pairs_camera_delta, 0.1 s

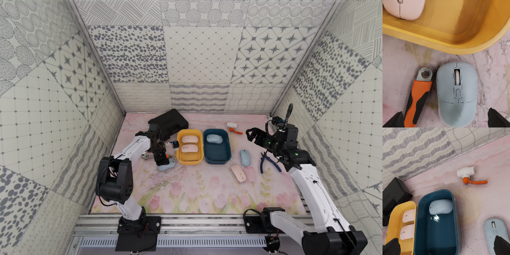R 315 38 760, -23 -28 93, 87 37 32, 93. L -150 170 894, 29 51 81, 31 75 -58, 83. Camera 883, 1 -63 -78

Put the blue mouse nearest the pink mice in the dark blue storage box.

R: position x=+0 y=+0 z=+0 | L: position x=-18 y=+18 z=-11 rotation rx=-1.5 ry=-0.6 rz=-0.7 grip=+1
